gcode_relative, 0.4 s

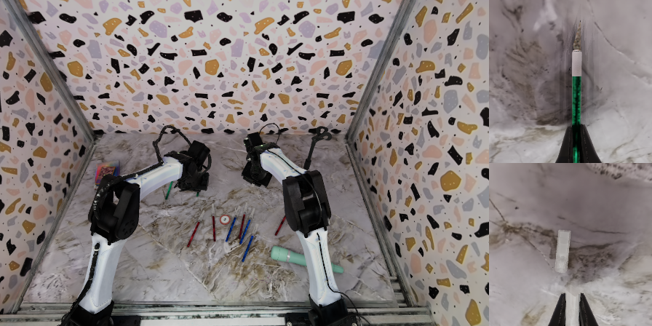R 481 -135 29, 24 9 -97, -40 -90 -18, 11. L 463 78 25, 32 -6 -95, -13 -99 2, 6. Camera -136 -75 877, 64 -2 -76, -2 -100 1

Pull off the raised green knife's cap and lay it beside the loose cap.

T1 G91 G1 X0.6 Y0.6 Z0.7 A0.4 B0.0 C0.0 S0.0
T2 G91 G1 X0.3 Y0.2 Z0.3 A0.0 B0.0 C0.0 S0.0
